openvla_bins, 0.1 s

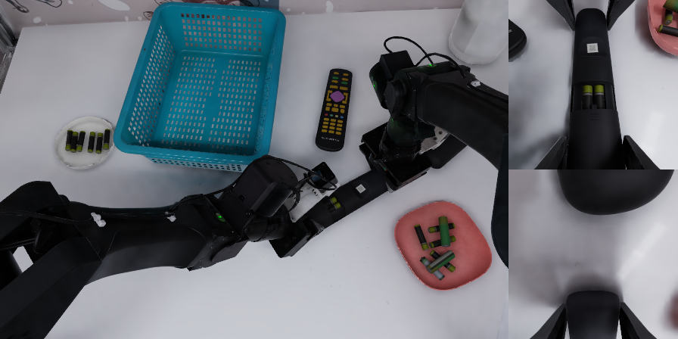R 232 11 789, 3 49 87, 50 75 -44, 47. L 90 80 744, 65 4 76, 49 75 -45, 49. Camera 724, -3 -47 -88

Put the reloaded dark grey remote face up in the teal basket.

128 128 128 128 128 128 2 128 128 128 128 128 128 114
